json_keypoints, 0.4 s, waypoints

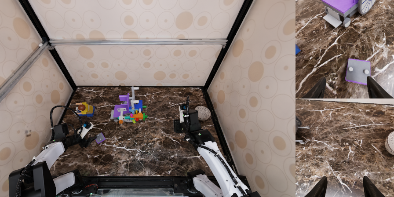R 294 -250 185, 71 9 -70, 11 -99 -1, 60. L 270 288 73, 59 -47 -66, -68 -72 -9, 67. Camera -109 -58 888, 64 -1 -77, 0 -100 1
{"right": {"points": [209.0, -260.6, 269.1, 289.4, -210.2, 185.5, 298.4, -289.6, 184.5]}, "left": {"points": [199.5, 344.6, 152.1, 240.2, 256.9, 68.9, 299.5, 319.8, 76.8]}}

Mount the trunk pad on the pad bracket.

{"right": {"points": [212.1, -144.5, 249.1, 284.5, -79.7, 166.0, 306.2, -165.6, 165.1]}, "left": {"points": [184.3, 330.9, 244.4, 261.7, 270.8, 162.7, 280.0, 355.6, 163.8]}}
